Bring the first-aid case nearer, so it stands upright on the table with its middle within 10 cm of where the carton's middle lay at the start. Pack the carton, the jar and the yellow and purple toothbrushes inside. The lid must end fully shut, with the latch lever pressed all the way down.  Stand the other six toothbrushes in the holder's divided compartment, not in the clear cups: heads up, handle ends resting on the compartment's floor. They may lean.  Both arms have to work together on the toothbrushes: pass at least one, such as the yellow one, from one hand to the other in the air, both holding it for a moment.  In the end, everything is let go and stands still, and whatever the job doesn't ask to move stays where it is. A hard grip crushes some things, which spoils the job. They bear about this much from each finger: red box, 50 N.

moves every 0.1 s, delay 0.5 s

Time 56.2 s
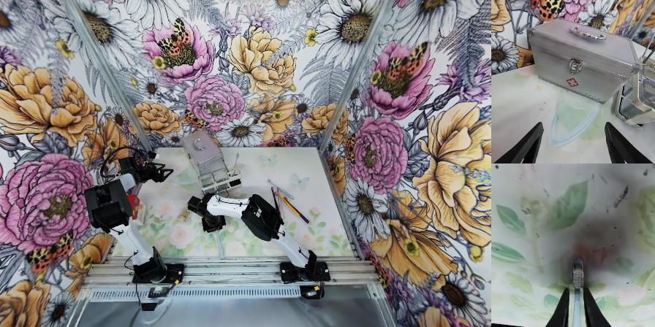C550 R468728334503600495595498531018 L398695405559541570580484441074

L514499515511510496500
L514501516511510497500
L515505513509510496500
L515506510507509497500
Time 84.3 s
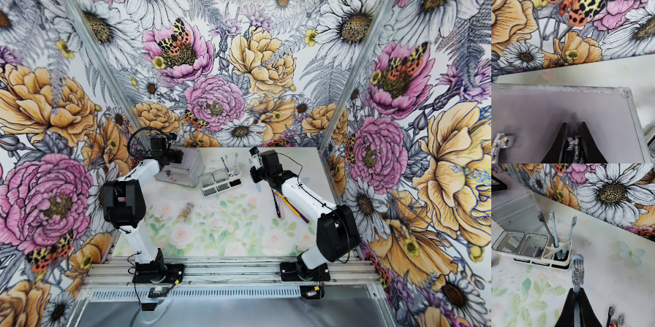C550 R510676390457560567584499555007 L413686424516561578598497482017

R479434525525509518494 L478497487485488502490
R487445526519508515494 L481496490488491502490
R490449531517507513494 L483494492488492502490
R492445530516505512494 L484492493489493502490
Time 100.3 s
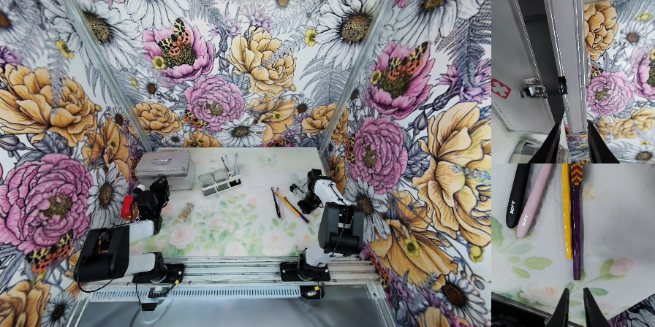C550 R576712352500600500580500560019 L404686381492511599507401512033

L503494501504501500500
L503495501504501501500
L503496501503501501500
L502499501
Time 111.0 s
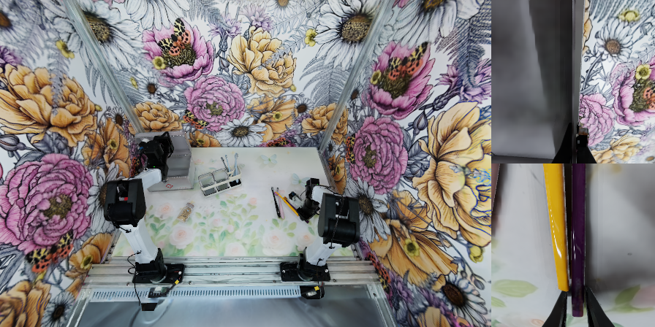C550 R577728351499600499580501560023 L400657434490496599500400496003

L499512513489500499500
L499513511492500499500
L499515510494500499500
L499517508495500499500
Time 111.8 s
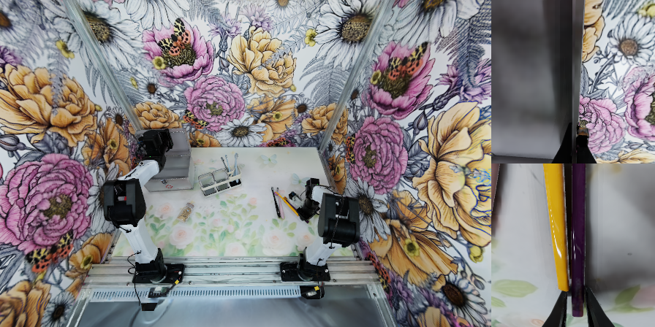C550 R577728351499600499580501560023 L399656437491510599499401510003

L500514504496500499500
L500512502497500499500
L500511500497500499500
L500511500497500499500
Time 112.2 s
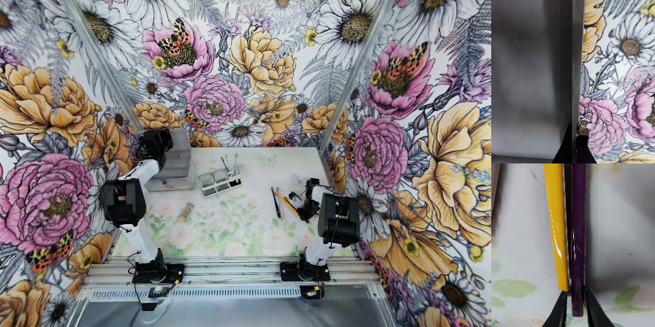C550 R577728351499600499580501560023 L399656438491511599499401511003

L500510500497500499500
L500510500
L500509500
L499507499
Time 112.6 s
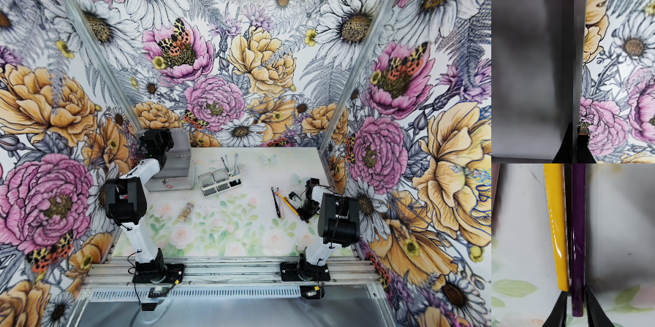C550 R577728351499600499580501560023 L399657439491512599499401512003

L499505499
L499504499
L500502499
L500502499
L499502499
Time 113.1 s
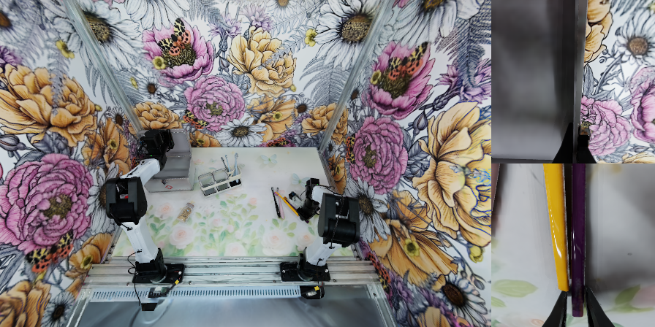C550 R577728351499600499580501560023 L400659440492513599499401513003

L499502499
L499502499
L500502499
L500502499
L500502499
L499502499
L499502499
L499502499499499500532
L500502499499499500532
L500505499498500501519
L500510499496501502500
L501511499496501502500
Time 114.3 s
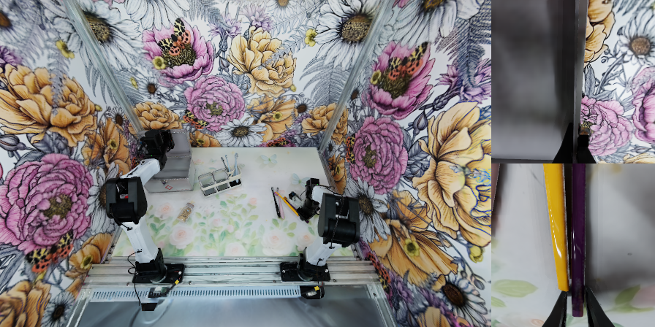C550 R577728351499600499580501560023 L400659440492514599499401514003

L502511499496501502500
L503509488496501502500
L503508476496501502500
L503505467496501501500
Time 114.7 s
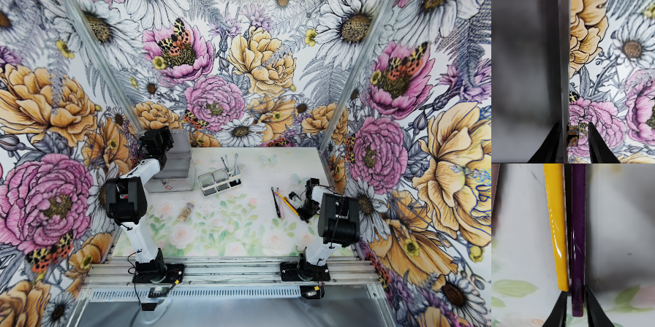C550 R577728351499600499580501560023 L399657440490510599497401510034

L503500466
L503498463
L504503460498501502500
L503505459498501502500
L499507460496504507500
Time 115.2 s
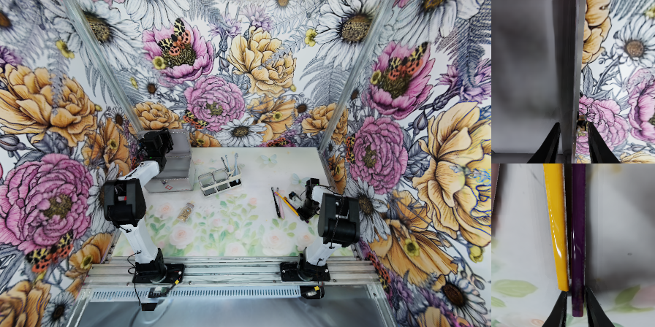C550 R577728351499600499580501560023 L399658435490513599497401513034

L494510461494506511500
L492514467493506512500
L488522469490507515500
L488528469487509518500
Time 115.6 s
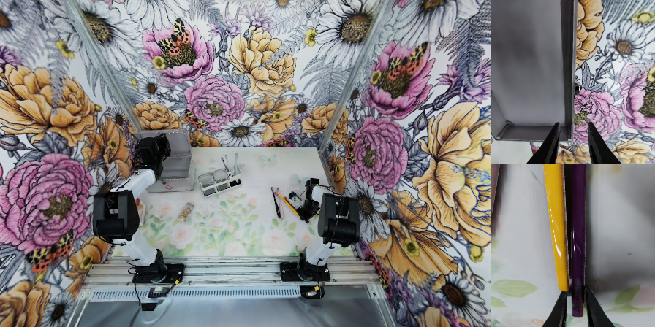C550 R577728351499600499580501560023 L401656422490514599498401514034

L486532467485511521500
L486532465484512522500
L488532465484513522500
L490534465483513522500
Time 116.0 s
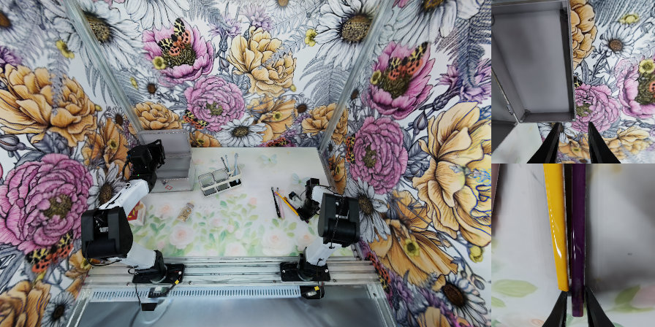C550 R577728351499600499580501560023 L399655410492514599507401515034

L490536464482514522500
L490536463482514522500
L489536462482514522500
L490536462482514522500
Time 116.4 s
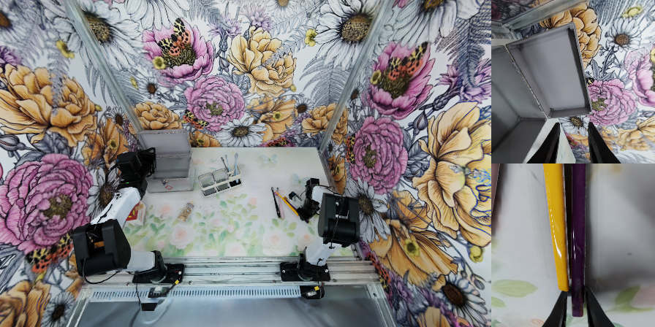C550 R577728351499600499580501560023 L392658399494523597526407524034

L491536462482514521500
L491536462482514521500
L490536461483514520500
L490535460483514520500
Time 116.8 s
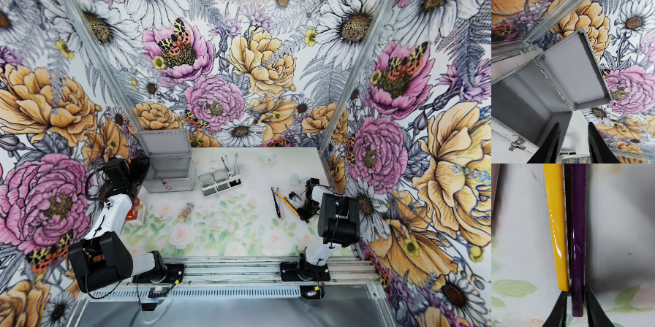C550 R577728351499600499580501560023 L387663388496534594549419532034

L490535460483514520500
L491533461483515520500
L491532461483515519500
L491532461483515519500
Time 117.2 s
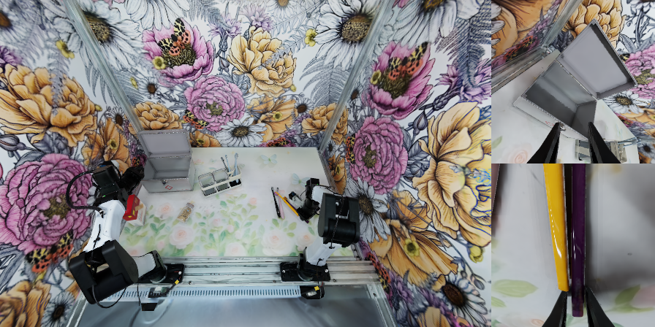C550 R577728351499600499580501560023 L382667378495544590566434536034

L497527472487512512500
L499525474488511511500
L499523476489511510500
L496522475489509510500
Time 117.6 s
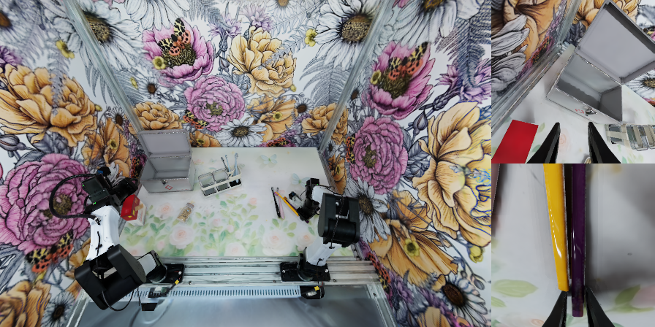C550 R577728351499600499580501560023 L376674365490556583583459537034

L498519482492507506500
L500518485492507504500
L500518486493506503500
L499517485493505503500
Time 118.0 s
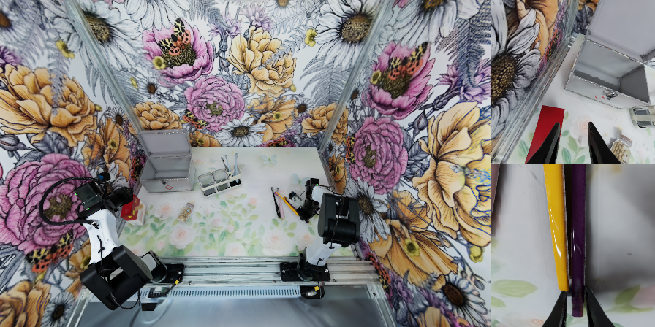C550 R577728351499600499580501560023 L372678356487563577592478534034

L500516487494505502500
L501515488494504502500
L501515489494504501500
L501516488494503501500
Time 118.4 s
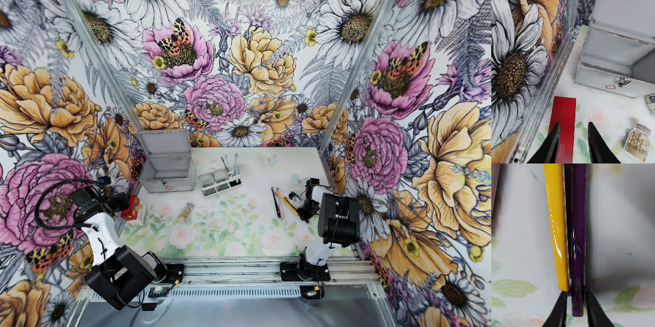C550 R577728351499600499580501560023 L370680351484566573595490529034

L500515489495503500500
L501514491495502499500
L502513494496501497500
L504512496497501496500
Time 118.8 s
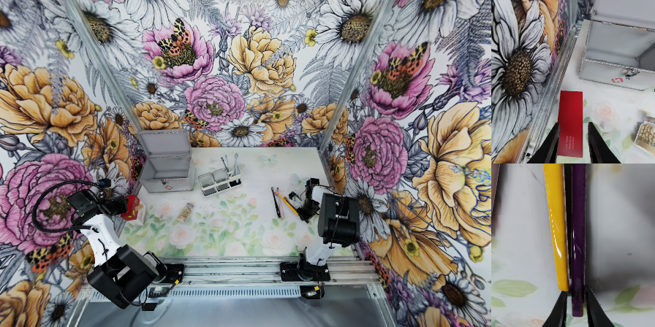C550 R577728351499600499580501560023 L368682348483568572596497526034

L504512496497500496500
L503512496497500496500
L503512496497500496500
L503510497497500496500
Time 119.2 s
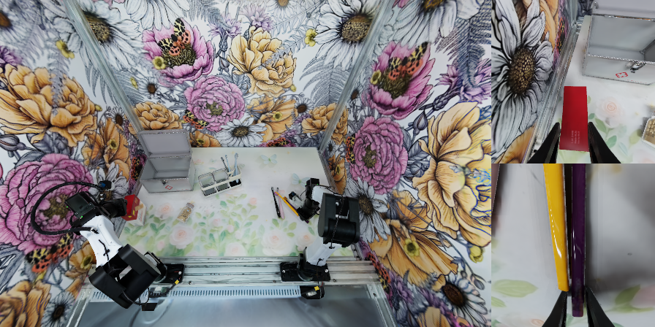C550 R577728351499600499580501560023 L368683346481568570597501524034

L502507498498500497500
L501505499
L501503500
hold
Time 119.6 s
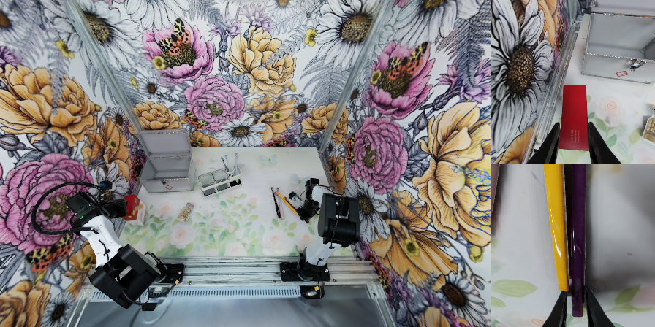C550 R577728351499600499580501560023 L368683346482569570597502524034

hold
hold
hold
L500500501500500500534
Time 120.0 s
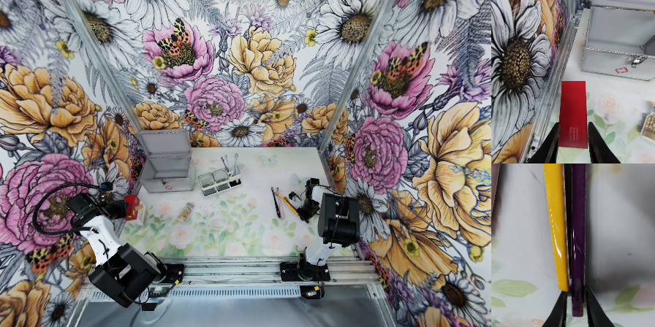C550 R577728351499600499580501560023 L368685345483571568597500524034

L500500501500500500534
L500500501500500500518
hold
hold
hold
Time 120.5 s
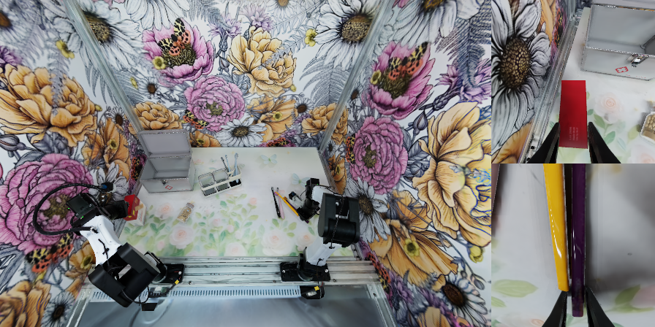C550 R577728351499600499580501560023 L368686345483571568597500524041

L498508505
L496517510501501500500
L495524511
L494521511
L494513511503500503500
L494504510503499504500
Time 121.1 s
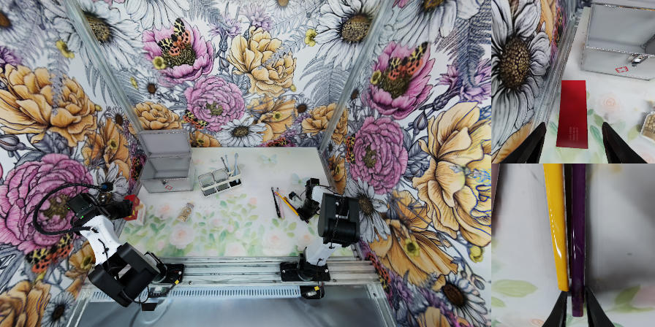C550 R577728351499600499580501560023 L368686345484571568597499524067

L494503508503499503500
L493503507502499503500
L494506505
L495507505
